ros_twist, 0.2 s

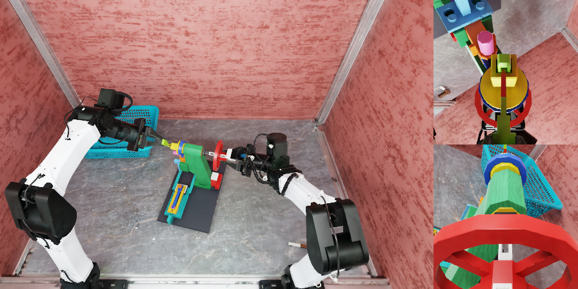R 369 -102 209, 37 90 -25, 84 -20 50, 28. L 388 113 265, 18 -77 -62, 84 -20 50, 16. Camera -123 -66 882, 63 -1 -78, 0 -100 1

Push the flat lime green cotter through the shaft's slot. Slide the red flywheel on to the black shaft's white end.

right_twist: {linear: {x: 0.000, y: 0.003, z: 0.008}, angular: {x: 0.00, y: 0.00, z: 0.00}}
right_gripper: {position: 0.022}
left_twist: {linear: {x: 0.003, y: -0.007, z: -0.008}, angular: {x: 0.00, y: 0.00, z: 0.00}}
left_gripper: {position: 0.010}
